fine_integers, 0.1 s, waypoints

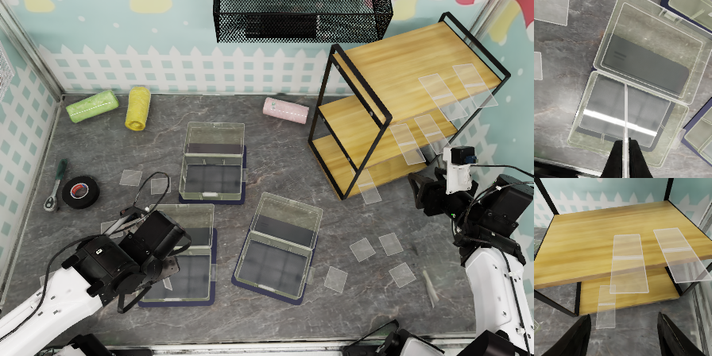R 361 -387 196, 87 22 -44, 22 -97 -5, 60. L 191 187 124, 31 1 -95, 37 -92 11, 7. Camera -5 -3 863, 47 -5 -88, -2 -100 4
36065,-38692,19625,-25259,-2453,-15588,6049,19100,18677,12362,29890,6107,4732,656

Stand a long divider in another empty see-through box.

36957,-39372,19901,-25362,-2449,-15918,6116,17939,19701,11773,30022,6138,4241,0
